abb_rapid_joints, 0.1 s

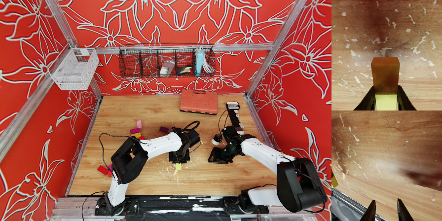R joints 13 80 41 -46 -26 15, 201 -181 55, -1 46 -89, -2 -89 -46, 33. L joints -56 115 84 -60 0 -56, 202 1 51, -2 1 -100, 1 -100 -1, 28. Camera -107 53 869, 63 1 -78, -1 -100 -2
T_ROB_R: MoveAbsJ [13.3,80.1,40.6,-45.7,-26.1,14.7], vmax, fine, tool0;
T_ROB_R: g_MoveTo 32.7;
T_ROB_L: MoveAbsJ [-56.1,114.6,83.7,-60.2,0.4,-55.7], vmax, fine, tool0;
T_ROB_L: g_MoveTo 28.3;

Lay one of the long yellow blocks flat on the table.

T_ROB_R: MoveAbsJ [13.3,80.1,40.6,-45.8,-26.1,14.7], vmax, fine, tool0;
T_ROB_R: g_MoveTo 31.7;
T_ROB_L: MoveAbsJ [-57.5,116.7,85.6,-59.9,0.1,-55.9], vmax, fine, tool0;
T_ROB_L: g_MoveTo 14.1;
